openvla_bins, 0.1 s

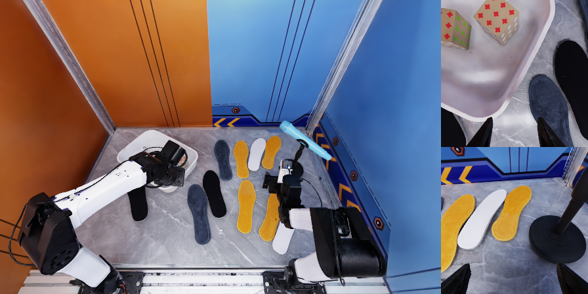R 252 124 824, 8 -42 90, 100 7 -6, 92. L -181 129 759, 3 29 96, 100 6 -5, 52. Camera 788, -1 -65 -76

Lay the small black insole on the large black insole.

128 128 128 128 128 128 255 137 134 125 129 122 122 146
